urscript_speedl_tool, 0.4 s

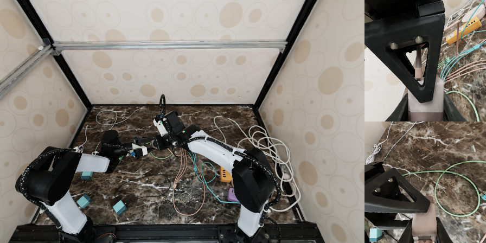R -112 638 405, -60 74 32, 75 37 55, 25. L -133 652 410, 95 12 30, 12 73 -67, 40. Camera 798, 0 77 64, 100 0 0

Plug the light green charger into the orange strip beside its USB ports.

speedl(in_tool([0.001, -0.002, -0.005, 0.00, 0.00, 0.00]), a=5) # right
rq_move(255) # right
speedl(in_tool([0.002, 0.000, -0.028, -0.01, 0.00, 0.00]), a=5) # left
rq_move(67) # left
